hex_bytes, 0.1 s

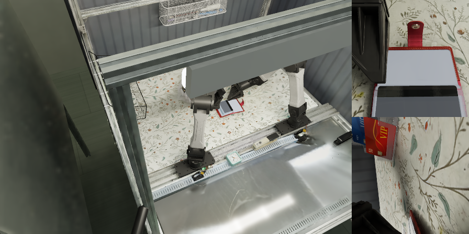R 319 1139 986, -89 35 -29, 34 94 7, 12. L 245 1151 926, 78 59 21, 29 -4 -96, 0. Camera 1173, 0 80 60, 100 0 0

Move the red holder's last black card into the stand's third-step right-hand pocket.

7F68068047F780280CD89800800800800800800FFF
